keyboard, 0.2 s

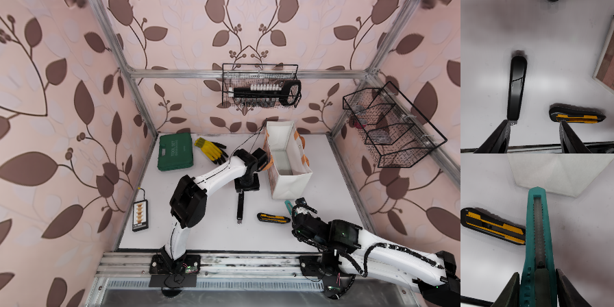R 279 788 262, -10 83 55, 97 -6 25, 34. L 74 778 406, 10 99 2, 99 -10 7, 51. Camera 891, 0 78 62, 100 1 0

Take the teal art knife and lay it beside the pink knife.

R> d21 f2 w4 i1 e4 x34 L> a3 f4 s2 e2 j1
